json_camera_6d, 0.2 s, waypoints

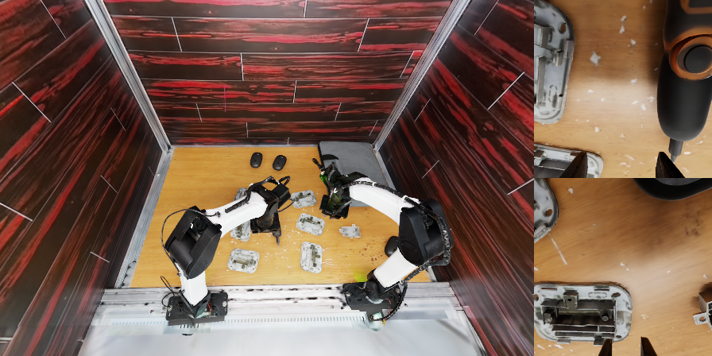R 249 153 880, -5 57 82, 93 32 -17, 20. L -11 201 838, -3 57 82, 100 -4 6, 44. Camera 862, 1 -60 -80
{"right": {"position": [0.249, 0.153, 0.880], "rotation": [0.360, -0.757, 0.546, 0.932, 0.322, -0.167], "gripper": 0.020}, "left": {"position": [-0.011, 0.201, 0.838], "rotation": [-0.067, -0.822, 0.565, 0.997, -0.038, 0.063], "gripper": 0.044}}

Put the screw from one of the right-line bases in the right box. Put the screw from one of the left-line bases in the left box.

{"right": {"position": [0.229, 0.154, 0.884], "rotation": [0.377, -0.759, 0.531, 0.925, 0.337, -0.176], "gripper": 0.019}, "left": {"position": [-0.034, 0.219, 0.820], "rotation": [0.008, -0.851, 0.524, 1.000, -0.006, -0.027], "gripper": 0.036}}
